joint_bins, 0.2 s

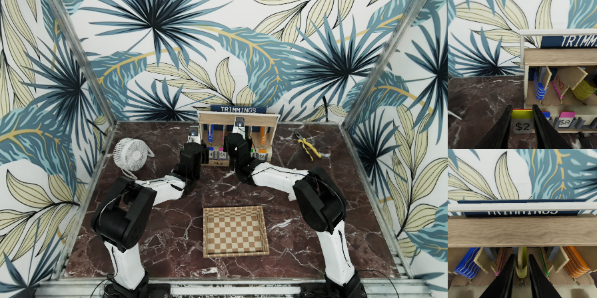R joints 39 125 87 23 41 11, 531 -16 173, 98 -5 -20, -5 -100 -2, 19. L joints -26 105 56 34 -23 -5, 491 139 158, 96 -5 -27, -5 -100 0, 31. Camera -115 58 879, 62 -2 -78, -1 -100 2

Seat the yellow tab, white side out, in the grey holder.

132 119 117 132 133 130 57 128 128 128 128 128 128 69
